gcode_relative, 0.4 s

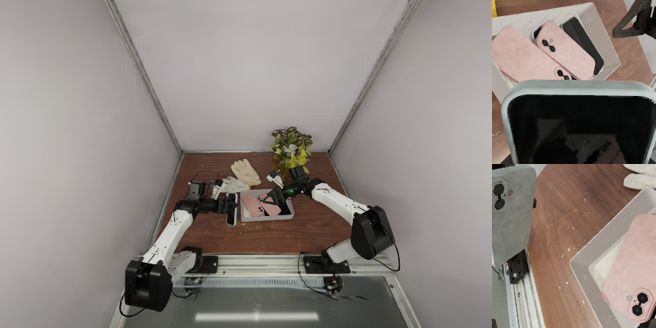R 261 -38 180, -3 86 -52, 68 -36 -64, 94. L 224 143 179, 26 -80 -54, -44 -60 67, 74. Camera -132 59 893, 65 1 -76, 0 -100 -1

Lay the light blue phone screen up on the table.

T1 G91 G1 X5.6 Y-10.3 Z-10.4 A-15.9 B0.1 C-2.6 S94.3
T2 G91 G1 X-19.2 Y38.8 Z-14.3 A14.2 B5.8 C5.4 S56.4
